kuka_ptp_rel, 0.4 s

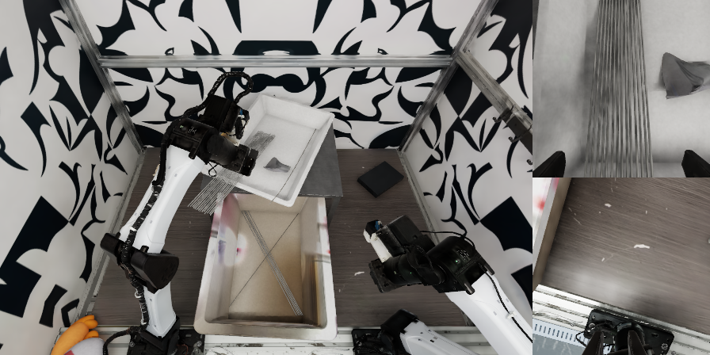R joints 32 51 65 -89 3 13, 125 -238 219, 25 8 -96, 31 -95 0, 20. L joints -26 108 131 -78 0 0, 395 117 333, 50 -23 -83, -42 -91 0, 90. Camera -106 48 903, 61 -1 -79, 0 -100 1

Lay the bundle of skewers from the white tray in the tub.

R: GRIP(21.2)
L: PTP_REL {A1 0.01, A2 2.56, A3 1.25, A4 -0.44, A5 0.12, A6 0.04}
L: GRIP(90.8)
